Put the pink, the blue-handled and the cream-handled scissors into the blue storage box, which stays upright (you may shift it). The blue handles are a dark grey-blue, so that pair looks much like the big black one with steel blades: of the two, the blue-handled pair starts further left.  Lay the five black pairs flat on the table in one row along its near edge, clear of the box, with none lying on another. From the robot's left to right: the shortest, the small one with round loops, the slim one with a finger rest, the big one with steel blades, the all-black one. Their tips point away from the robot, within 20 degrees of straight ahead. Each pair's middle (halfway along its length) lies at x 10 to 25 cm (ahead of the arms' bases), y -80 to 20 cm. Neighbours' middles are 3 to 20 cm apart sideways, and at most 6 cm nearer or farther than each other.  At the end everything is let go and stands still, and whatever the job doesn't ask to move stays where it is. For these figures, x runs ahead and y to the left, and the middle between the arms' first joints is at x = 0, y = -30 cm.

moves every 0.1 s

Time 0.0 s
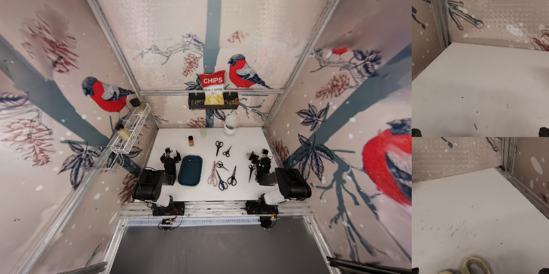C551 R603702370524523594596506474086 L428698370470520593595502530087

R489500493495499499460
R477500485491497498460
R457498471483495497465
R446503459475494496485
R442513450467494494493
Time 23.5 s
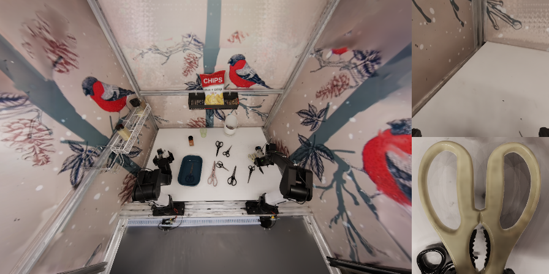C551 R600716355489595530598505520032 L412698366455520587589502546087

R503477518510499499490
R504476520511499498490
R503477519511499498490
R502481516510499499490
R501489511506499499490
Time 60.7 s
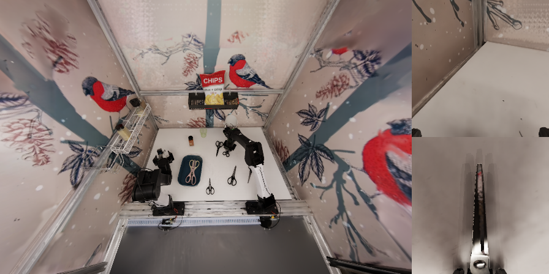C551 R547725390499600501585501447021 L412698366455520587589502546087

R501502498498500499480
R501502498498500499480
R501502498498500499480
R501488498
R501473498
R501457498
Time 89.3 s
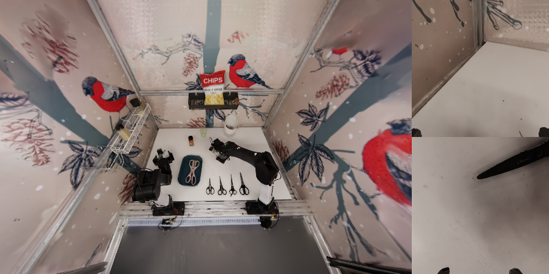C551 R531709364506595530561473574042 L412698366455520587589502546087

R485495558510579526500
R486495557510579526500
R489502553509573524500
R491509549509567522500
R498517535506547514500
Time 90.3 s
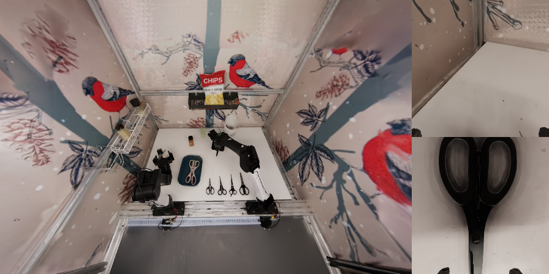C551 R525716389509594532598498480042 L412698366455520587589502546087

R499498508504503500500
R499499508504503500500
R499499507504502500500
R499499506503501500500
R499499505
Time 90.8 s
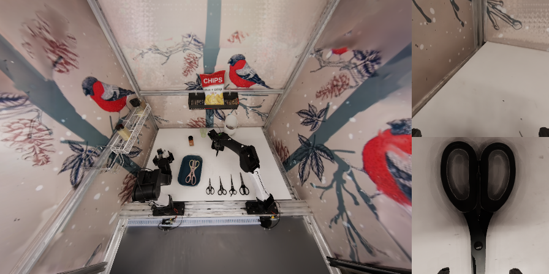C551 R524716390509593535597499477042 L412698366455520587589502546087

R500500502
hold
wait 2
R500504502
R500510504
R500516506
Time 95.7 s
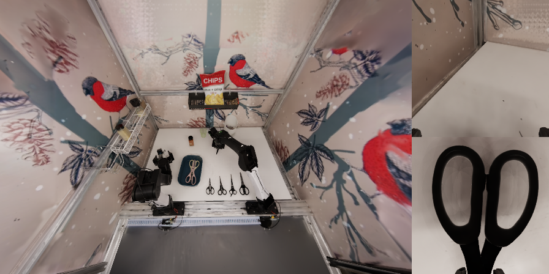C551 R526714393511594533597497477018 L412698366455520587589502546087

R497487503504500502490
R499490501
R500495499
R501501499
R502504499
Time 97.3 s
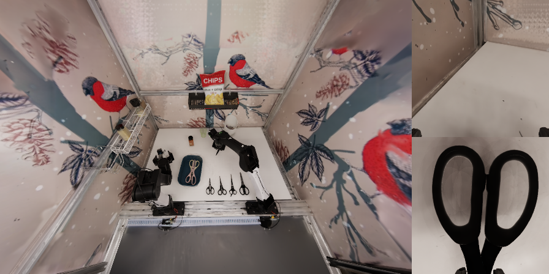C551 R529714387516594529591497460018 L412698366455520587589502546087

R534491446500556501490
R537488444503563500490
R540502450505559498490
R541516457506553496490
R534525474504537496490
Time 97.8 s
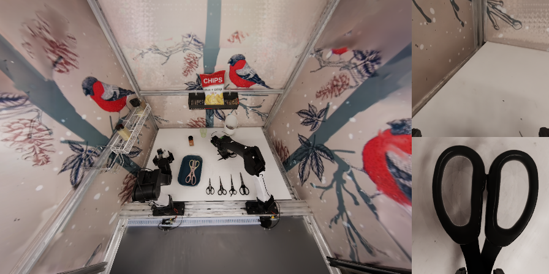C551 R542717368534593514548495413018 L412698366455520587589502546087

R524526491504523498490
R514519504505512500490
R512516506504506500490
R509509504502504500490
R507504502
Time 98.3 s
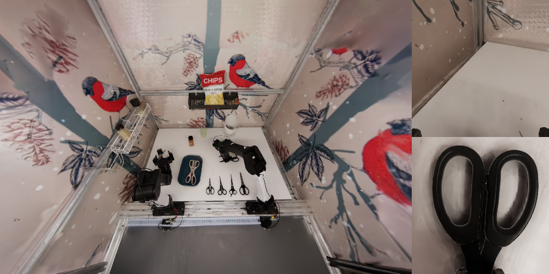C551 R546724367535593513536499407018 L412698366455520587589502546087

R506501501
R506500499
R507500498
R507500498
R507500498
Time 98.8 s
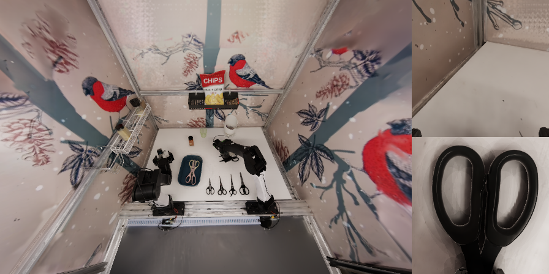C551 R546724368535593514535501406018 L412698366455520587589502546087

R506500497
R504500497
R502500497
R501500498
R501501498
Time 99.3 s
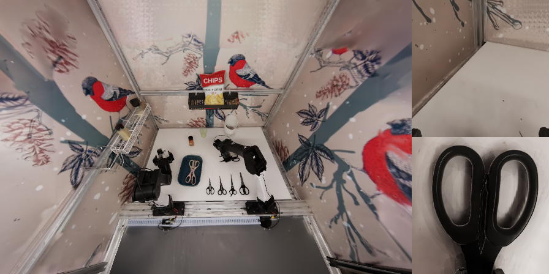C551 R547724368536593512534499406018 L412698366455520587589502546087

hold
hold
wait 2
R500500500501500500518
R500500501501500500518
R499500501501500500515
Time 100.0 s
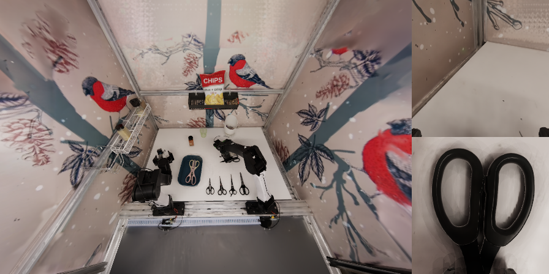C551 R548724367537592512534498406034 L412698366455520587589502546087

R498499502
R498499502
R498499502
R497485502
R495470501
R495457501493483501500
R495450499486465501500
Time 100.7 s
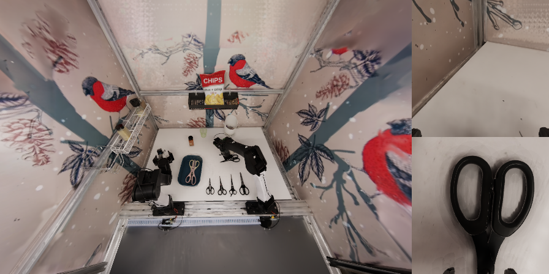C551 R547720369537592513536499407035 L412698366455520587589502546087

R498459495479446500500
R499471492473434500500
R500485491471426500500
R498491493471422502500
R496493495473420504508
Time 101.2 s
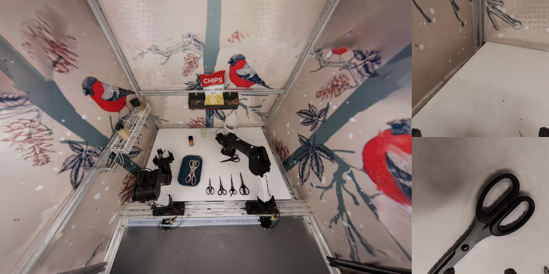C551 R547709368528595511591477466036 L412698366455520587589502546087

R495493496475418505508
R494494496477417506500
R494496496479416507500
R493498496481416508500
R493499496483415509500
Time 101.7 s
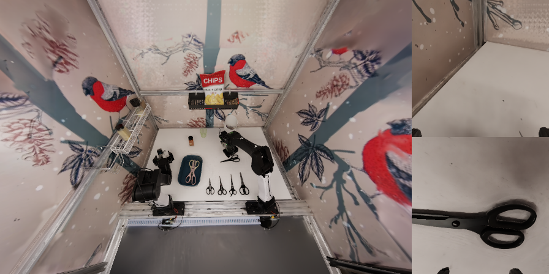C551 R549708367519598505584481552042 L412698366455520587589502546087

R492500497485415510500
R490501498487415512500
R489504499489419513500
R489507499491424513500
R488513498494443512500
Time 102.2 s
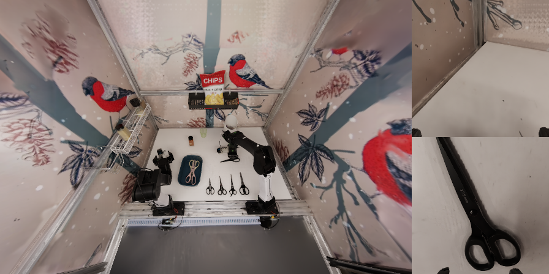C551 R551711367509600499499502600042 L412698366455520587589502546087

R488518498497460511500
R487513499498476509500
R487505500500486509500
R488499503500492508500
R489498500500495507500
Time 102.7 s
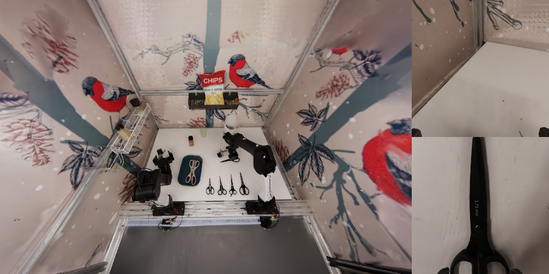C551 R550715367506600499475503597042 L412698366455520587589502546087

R490498498499496507500
R491498498499497507500
R492498498498498506500
R495498498499499504500
R497498499
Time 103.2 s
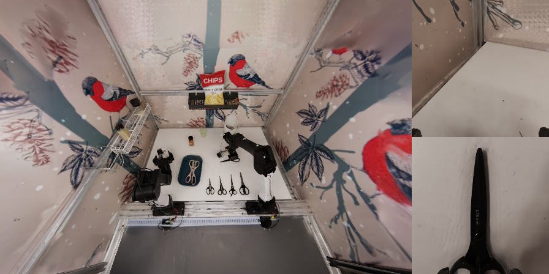C551 R548715367501600497471503596042 L412698366455520587589502546087

R498498500
hold
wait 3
R501506500
R501513501
R501519500
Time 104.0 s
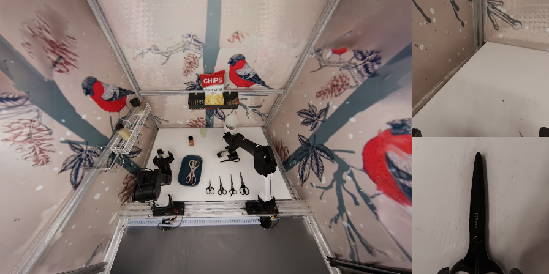C551 R548716367500600498471502596042 L412698366455520587589502546087

R501522500
R501523501
R500524502
R500524501
R501525500
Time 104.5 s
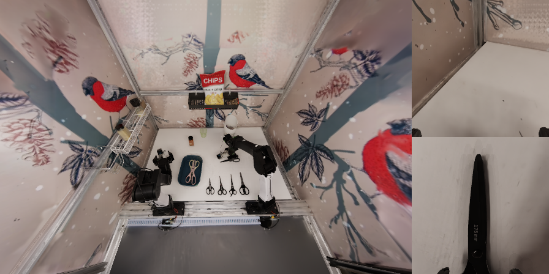C551 R548720367499600499471500596042 L412698366455520587589502546087

R502523499498501498500
R502520499497501498500
R502517499497501498500
R502516498496500498500
R502516498496500498500
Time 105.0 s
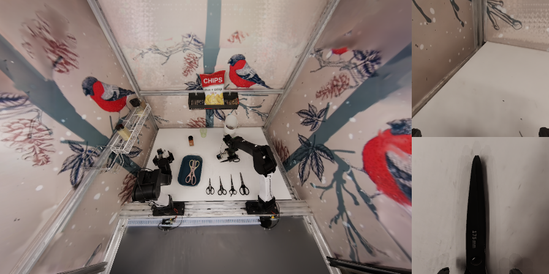C551 R547722367499600500471500596042 L412698366455520587589502546087

R502516497496501498500
R502513498497501498500
R501506500
hold
hold
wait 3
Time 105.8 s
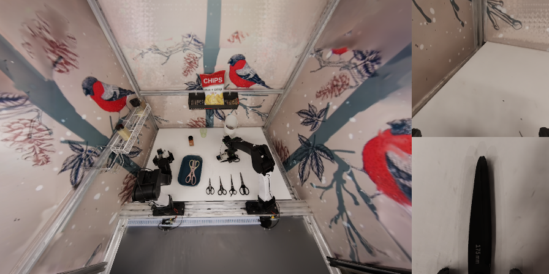C551 R548725367500600497471503596042 L412698366455520587589502546087

R501501500500500500460
R501501500500500499460
R502501497499500499480
R502501496499500499483
R502501496499499499483
R502501496499499499483
R502487496
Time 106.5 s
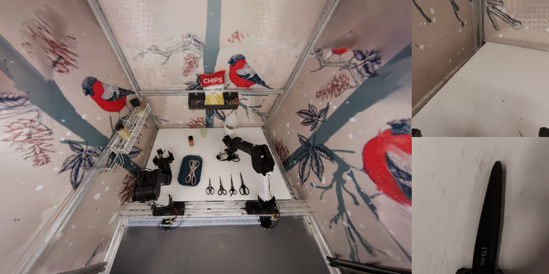C551 R547725368499600499472501596018 L412698366455520587589502546087

R502473496
R501458497
R499444503
R498452504503500501490
R500464501503500501490
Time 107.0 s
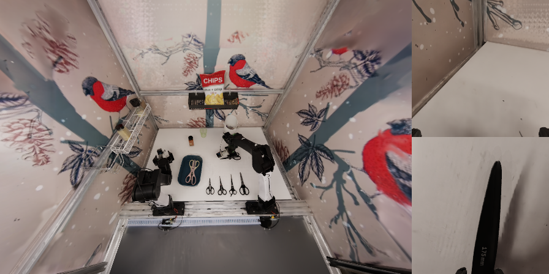C551 R548717367502600494472506596018 L412698366455520587589502546087

R501475498503499501490
R500478501504499502490
R498478504506499502490
R498478505506499502490
R497480505506500502490
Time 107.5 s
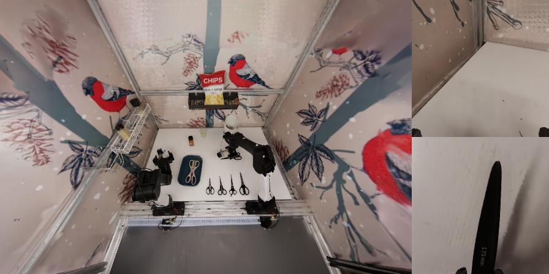C551 R548714366502600494472506596017 L412698366455520587589502546087

R498485505504500502490
R499492504
R499499502
R499502500
R499502500
R500502500
R500502500
R500502500
R500502500
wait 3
R507502491500509500490
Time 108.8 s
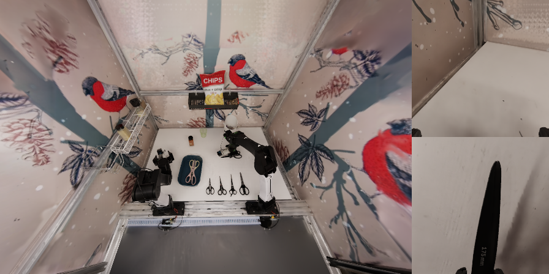C551 R548711367501600497472503596017 L412698366455520587589502546087

R515502483500518500490
R529502466500536500490
R539497458502550501490
R545495453504562501490
R546495453505569501490
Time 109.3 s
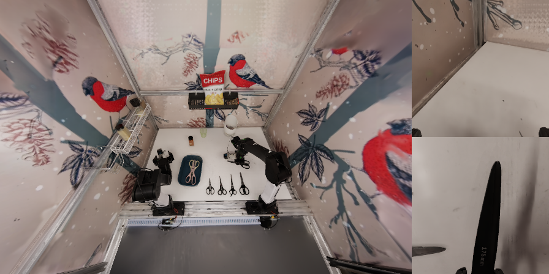C551 R563711350501600495520504598017 L412698366455520587589502546087

R546499452504572500490
R547502450503573500490
R547503449503574500490
R547503448502574500490
R539516457502563500490
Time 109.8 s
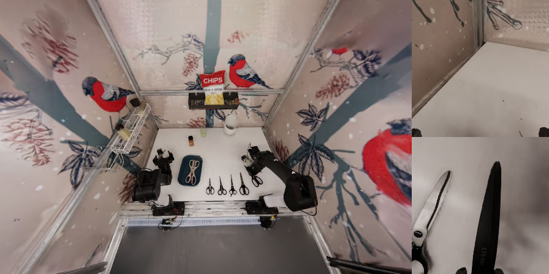C551 R583711329500600500589500546017 L412698366455520587589502546087

R531530464500552500490
R516538478499533501490
R506536493501519501490
R500526506504509501490
R499522509504505501490
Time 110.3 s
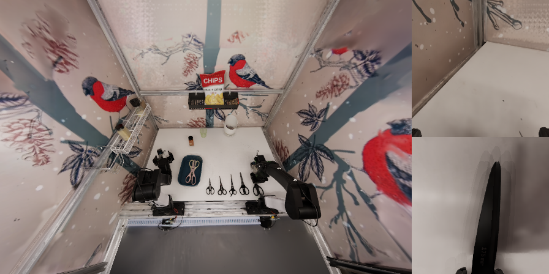C551 R589722320500600497599500513017 L412698366455520587589502546087

R499515507503504501490
R499510504502503501490
R499506503501503501490
R499506501
R499506499
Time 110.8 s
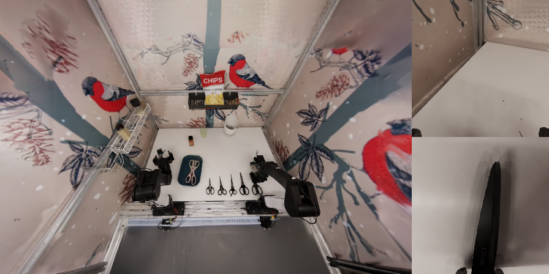C551 R589724321500600500599500512017 L412698366455520587589502546087

R499505499
R499504498
R499503498
R499502499
hold
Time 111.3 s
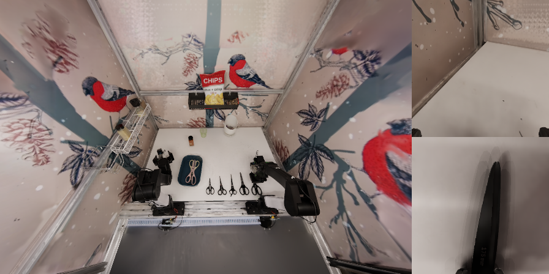C551 R589725321499600499600501510017 L412698366455520587589502546087

hold
hold
hold
R500500499500499500518
R500500499500499500518
R500500500500499500515
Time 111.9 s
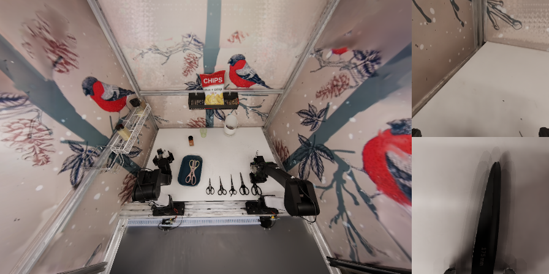C551 R589725321499600499600501509034 L412698366455520587589502546087

R500499500
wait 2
R500488500
R500477500
R503455505503500500500
R507438510505500500500
R520436522512501500500
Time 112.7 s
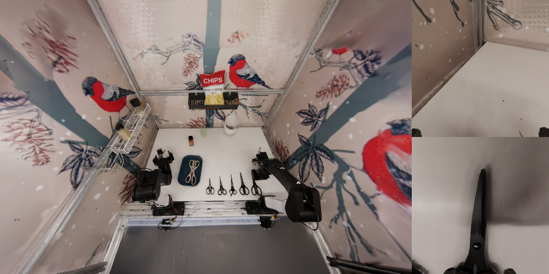C551 R590712325499600505600501508034 L412698366455520587589502546087

R531442529517501500500
R535456530518500501500
R532462533519498501500
R523469531517496501540
R517473530516495500540
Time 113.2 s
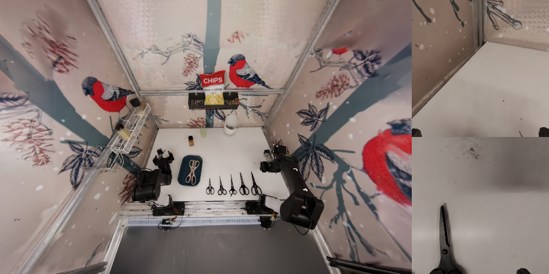C551 R603697335498597525600501502063 L412698366455520587589502546087

R509481523512495500533
R504488517508496500513
R501491513506497500507
R501492511505498499500
R502492511505499499500
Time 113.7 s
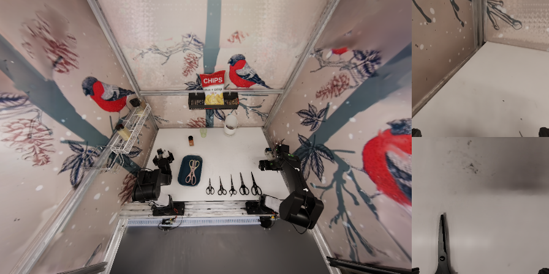C551 R604695337497595530600502505086 L412698366455520587589502546087

R502492511505499499500
R502493510504499499500
R502495507
R501498503
hold
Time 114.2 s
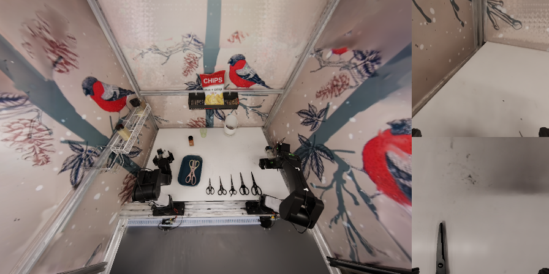C551 R605693340497594533600501506086 L412698366455520587589502546087

hold
hold
hold
hold
hold
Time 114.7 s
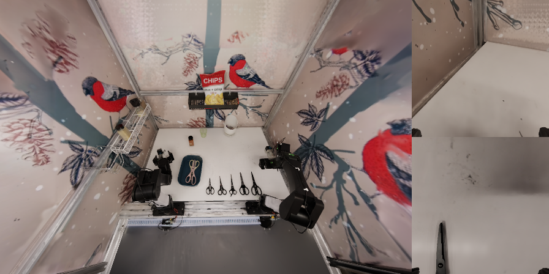C551 R605693340497594533600501507086 L412698366455520587589502546087

hold
hold
hold
hold
hold
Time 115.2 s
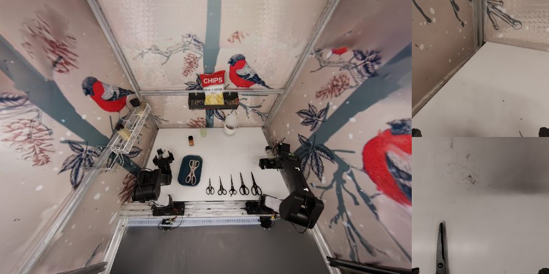C551 R605693340497594533600501507086 L412698366455520587589502546087

hold
hold
hold
hold
hold
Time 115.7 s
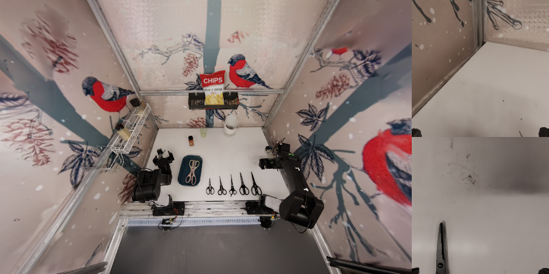C551 R605693340497594533600501507086 L412698366455520587589502546087

done
